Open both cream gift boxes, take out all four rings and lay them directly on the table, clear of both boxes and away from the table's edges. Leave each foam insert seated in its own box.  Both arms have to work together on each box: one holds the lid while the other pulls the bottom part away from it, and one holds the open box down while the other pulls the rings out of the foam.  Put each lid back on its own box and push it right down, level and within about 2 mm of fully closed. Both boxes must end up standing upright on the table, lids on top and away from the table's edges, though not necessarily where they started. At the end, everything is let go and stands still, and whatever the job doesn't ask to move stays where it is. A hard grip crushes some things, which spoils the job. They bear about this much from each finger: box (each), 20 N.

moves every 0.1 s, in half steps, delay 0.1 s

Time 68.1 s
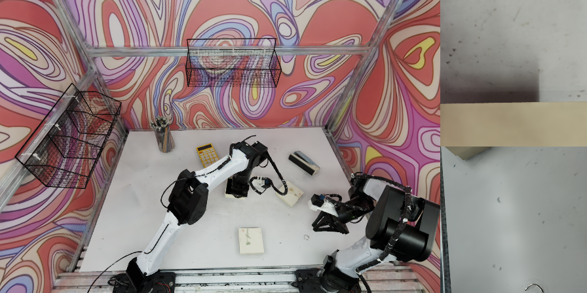C549 R580695317432572484519537591016 L515699361491599508482506402082

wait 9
L499506503498500501500
L499516503495500503500
L497528502494500506500
L495544499491500508500
L492558493488502512500
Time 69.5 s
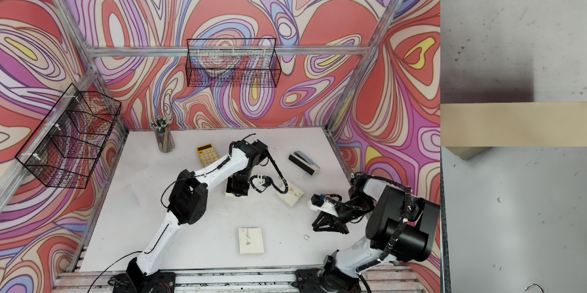C549 R580695317432572484519537591016 L515698362492599509483507402082

L490560492488502512500
L490552492490502511500
L493542492491500508500
L493538492492500507500
L493540492491502508500
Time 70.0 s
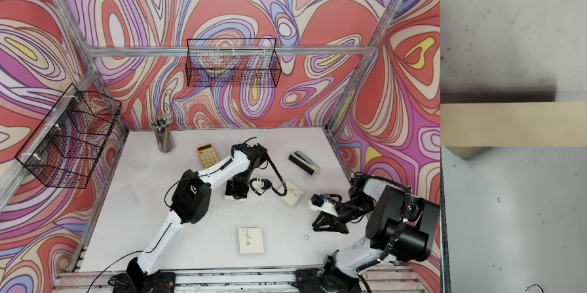C549 R580695317432572484519537591016 L515703361489599505483503402082

L494536494492502507500
L494534494492502507500
L494530494494500506500
L494526494494500506500
L494526494494502506514
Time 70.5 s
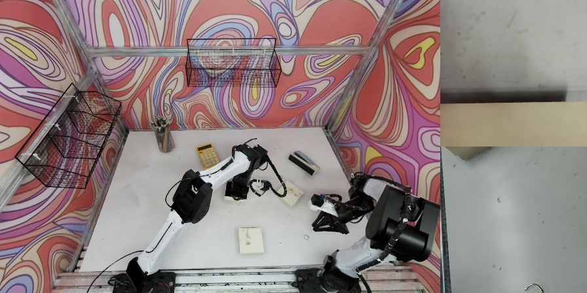C549 R580695317432572484519537591016 L514705361487599504483502402082

L494526494494502506509
L495524496493502504506
L495516496
L499506498
hold
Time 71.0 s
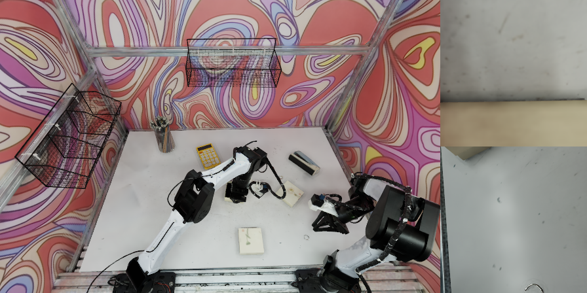C549 R580695317432572484519537591016 L513709361485599502483499401090

L503494498
L503496498
L505488497501500497500
L506480499504500495500
L512464500508502493500
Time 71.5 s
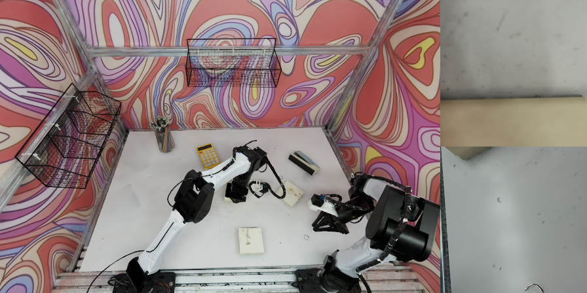C549 R580695317432572484519537591016 L513708361485599501482499402090

L514448501510502489500
L517430502513502486500
L516414504516502484500
L517404506517502481500
L515406505517500481500
L511428503513500486500
L509446499510500489500
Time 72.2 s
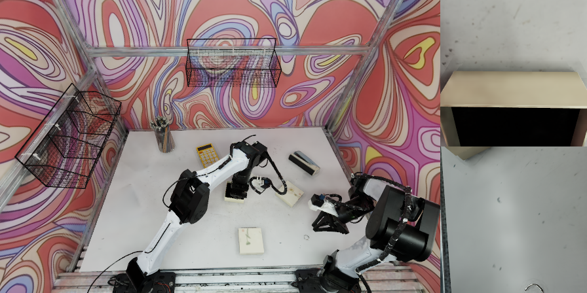C549 R580695317432572484519537591016 L515700362490599506482504402090

L509460499507500492500
L508462498508500493500
L509462499508500493500
L509462499507500492500
L509464499508500493500
L507472500506500494500
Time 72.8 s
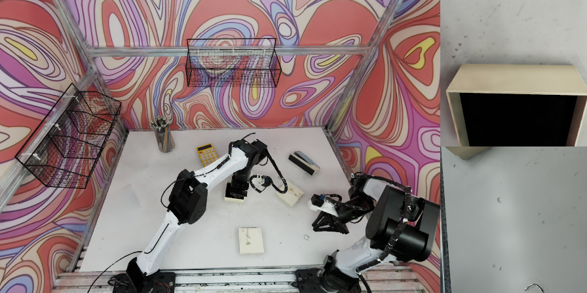C549 R580695317432572484519537591016 L515697362492599508482507402090

L506486499
hold
L499506503
L499506503
L499506503
L499506503
L499506503
L499506503
L501506502
L500506500
L500508500
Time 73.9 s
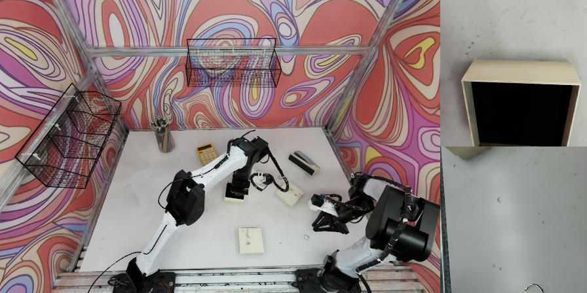C549 R580695317432572484519537591016 L516693362495599511482510402090

L498508501
L498508501
R496492533504510500519 L493482504504500495500
R492484565507518500519 L489454504508500490500
R492476597519540501529 L476450507507500484500
R491472616529560502519 L465442511505502476500
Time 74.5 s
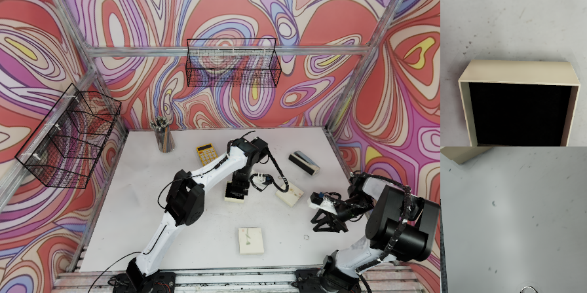C549 R579694321432573487522536591039 L515693361495599511482510402090

R492476609530568503521 L462448515502502471500
R492478602529568506512 L470460515500504468500
R493484592526562508515 L480472509498508464500
R496488588526558508509 L489478504497510463500
R499488586526552508514 L493476504497510460500
